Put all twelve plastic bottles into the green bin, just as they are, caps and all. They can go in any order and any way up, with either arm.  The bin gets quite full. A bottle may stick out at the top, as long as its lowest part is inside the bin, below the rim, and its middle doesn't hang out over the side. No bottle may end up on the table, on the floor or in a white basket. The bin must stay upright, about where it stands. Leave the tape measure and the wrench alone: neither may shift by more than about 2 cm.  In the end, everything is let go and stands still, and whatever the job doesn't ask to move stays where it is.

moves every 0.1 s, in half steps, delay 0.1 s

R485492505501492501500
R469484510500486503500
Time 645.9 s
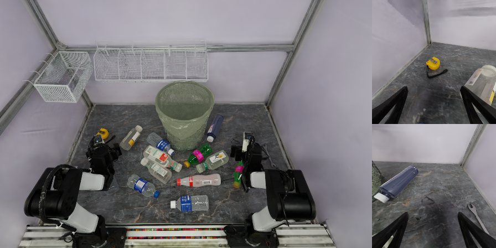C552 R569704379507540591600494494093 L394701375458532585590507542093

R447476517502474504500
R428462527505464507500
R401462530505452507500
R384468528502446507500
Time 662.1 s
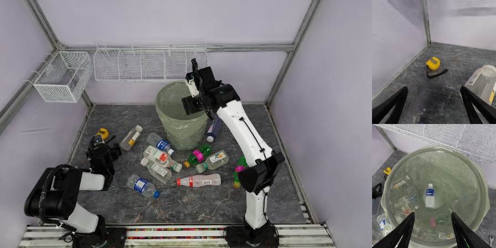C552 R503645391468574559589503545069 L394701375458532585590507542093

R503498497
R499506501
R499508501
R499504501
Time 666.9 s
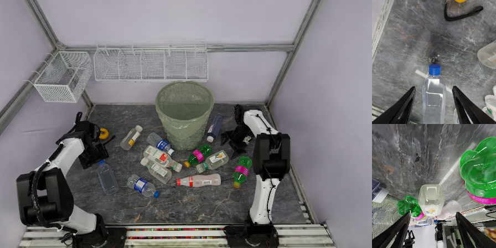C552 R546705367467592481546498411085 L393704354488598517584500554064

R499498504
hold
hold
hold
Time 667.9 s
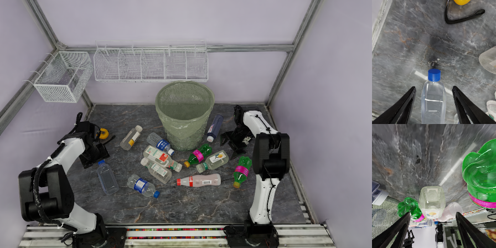C552 R546707367467593481546498411085 L392708356488598518583500555064

R474554499 L495560509500506500500
R480542501 L496546507501506501500
R483534501 L498538506501506501500
R485524502 L499528501
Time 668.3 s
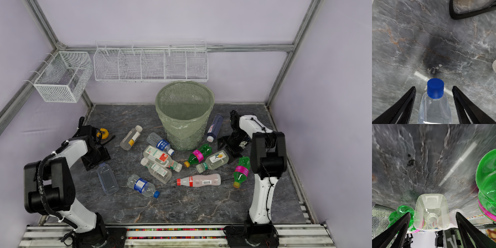C552 R544714366468592480546497411085 L391716358488598518584500555064

R487518502 L500522497
R490514499501500501495 L501516493497506500495
R490512496501500501495 L504516490497504500495
R491512495501500501492 L503516487496504499492
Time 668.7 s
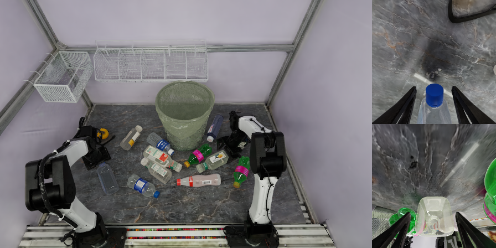C552 R543716367468593482546498411083 L390717359488597520584500554061

R491510495500500500492 L503516487496504499492
R491506498500500500492 L505514488496504499492
R494502500501500501492 L502508494497502500492
R497500500501500501492 L501504499500502500492
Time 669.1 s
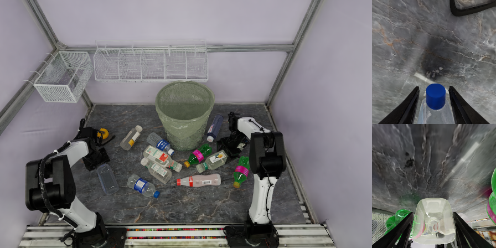C552 R542717366467593481546498411072 L390719358489598518585500553050

R501500499500500500492 L500500500500502500492
R501498499500500500492 L501500499500500500492
R501496501500500500492 L501498499500500500492
R501496501500500500492 L501498499500500500492
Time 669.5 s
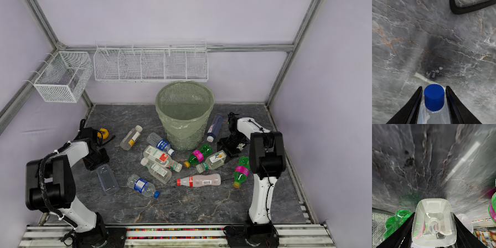C552 R542718366467593481546498411060 L390719358489598518585500552039

R501496501500500500492 L501498499500500500492
R504478498503500500492 L504484501500500500492
R505458497504500501492 L507472504503502500492
R507424495510500501495 L516448509506506500492
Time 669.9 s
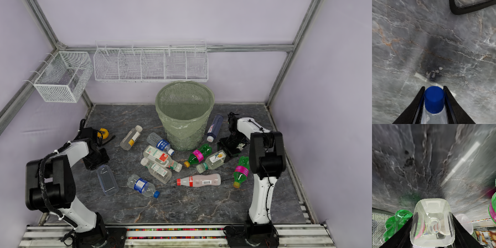C552 R542718366467593481546498411056 L390719358489598518585500552030

R507388498517500502506 L522426517508508499495
R506360505526498501500 L529402531516512500495
R505350510531500501500 L535394536518514500506
R503370505527498500500 L534406528516514500500
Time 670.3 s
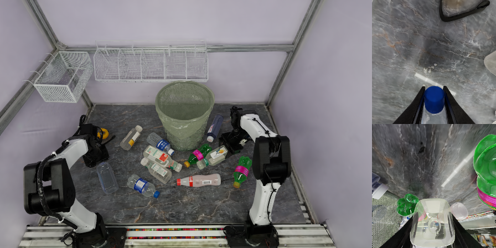C552 R542704367466594489546506411056 L393711359490597521587499550030

R503394500521500500500 L534418519511512499500
R503434497513500498500 L523444510507508498500
R504464496505500497500 L513460506506506500500
R505480497 L506472502
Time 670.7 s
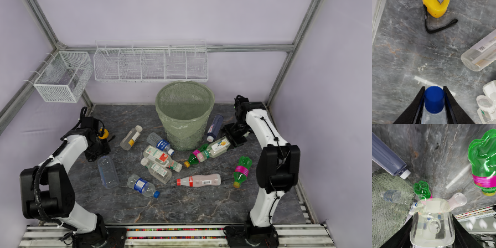C552 R542690368466594499546516412056 L397703363491596526589496545030

R506482500 L506472505506502500500
R506482502 L505472507507502501500
R506482505507500498500 L503470508507502501500
R504484504506500500500 L504472511507502501500
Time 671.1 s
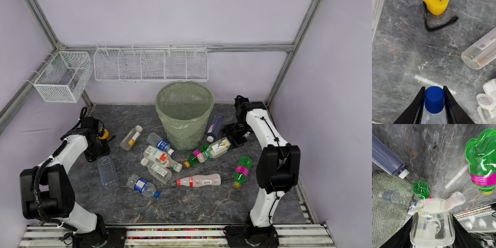C552 R542689367466594498546515412056 L397702362492597525590496544030

R503486503 L502480510507502501500
R501490501 L502492504
R501494501
L501504499
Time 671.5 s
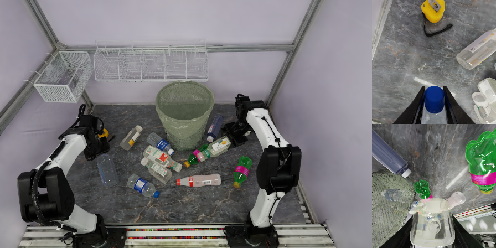C552 R542687368466594500546516413056 L398699363491596528590495544030

L501504499
L501504499
L501504499
L500504500
L499504499
L499504499
L499504499
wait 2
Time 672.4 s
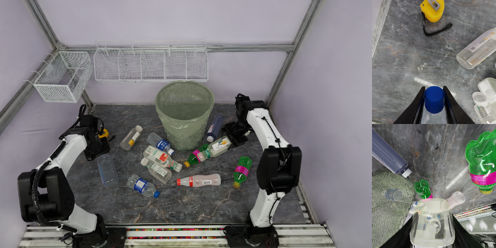C552 R542687368466594500546517413056 L398699363491596528590495543030

hold
R494488500507490498500 L509488505503504500500
R489478501514482496500 L518472510506506500500
R483458501525468493500 L532448518511512499500
R477442501533458489500 L543424527517518499500
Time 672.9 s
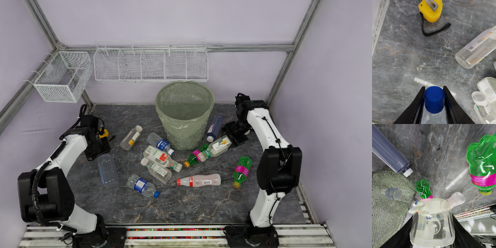C552 R542686368467594502550519415056 L399699363492595529591495541030

R469428502542444486500 L556396536523524499500
R466422502546436485500 L563382540525526498500
R466420502548432482500 L573374541527528500500
R466420502551430479500 L576374538527530500500
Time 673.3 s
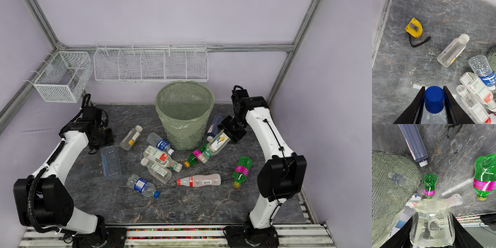C552 R537674368470594513571532437056 L408684370497591542595490529030

R468420503552430474500 L577374536528530501500
R468420503554430473500 L576374535530528500500
R466418508553430470500 L577376536533526499500
R468418509555432468500 L577378539533526499500
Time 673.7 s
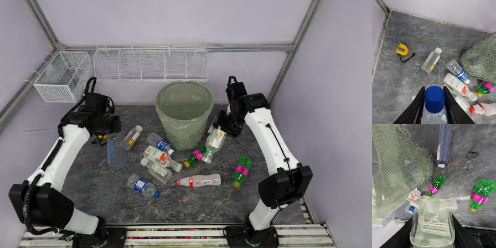C552 R531661368472592528590535475056 L421664377505582556599487511030

R468418512556432467500 L578384542532524497500
R468418512556434464500 L579388546532522497500
R467414516559436464500 L575406548530520497500
R464410519559436464500 L571416547527516497500
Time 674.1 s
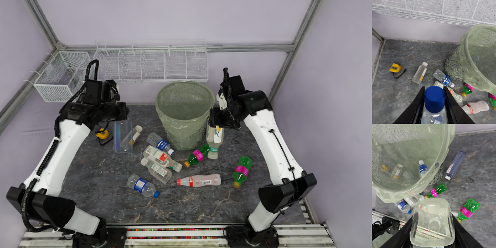C552 R526648368473587542596523516056 L434644382515570570599484494030

R463410521560440462500 L559428545525512496500
R462408525563440462500 L551434542524508494500
R458414529563444462500 L530456532517504496500
R454414537564446461500 L516474527513502498500
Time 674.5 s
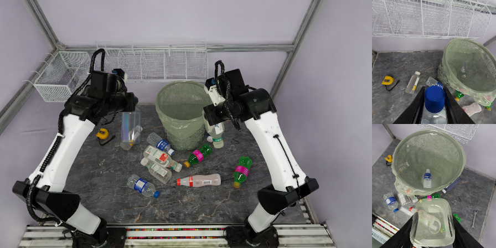C552 R521635369471578556587497549056 L444634386523562575597483485030

R450414544564448464500 L506486524508498499500
R446416551566450465500 L504488522506498500500
R441434563560456468500 L503490521506498500500
R433446569556458470500 L503490521506498500500
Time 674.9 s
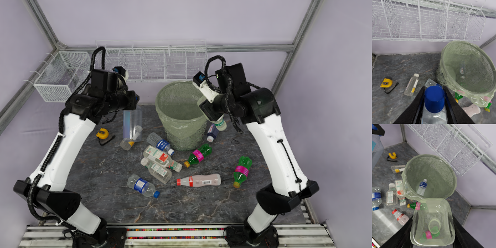C552 R516622371467565568568467565056 L445633387523560576597483484030

R424462580550462477500 L502492515
R417472587544464483500 L501492511
R415496593535468491500 L499490507
R411514595527472497500 L500494503
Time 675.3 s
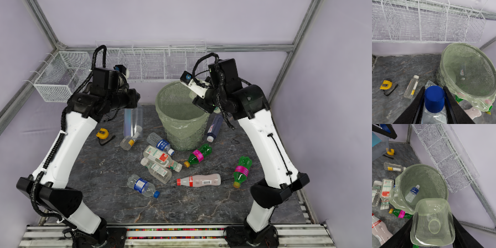C552 R508619380462557573550446568056 L445632389523559577597483484030

R412544599514476502500
R417566603505480507500
R426590608492486509500
R433604609485490511500
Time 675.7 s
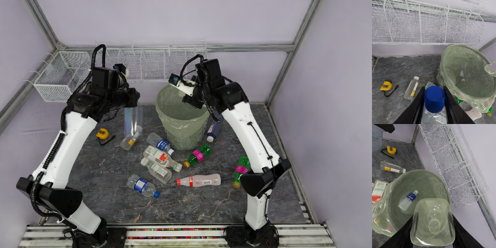C552 R497629392456558569539444573056 L445631389523558578597483484030

R445614601479496511500
R452626591475500510500
R462632567471502506500
R470638551467502501500
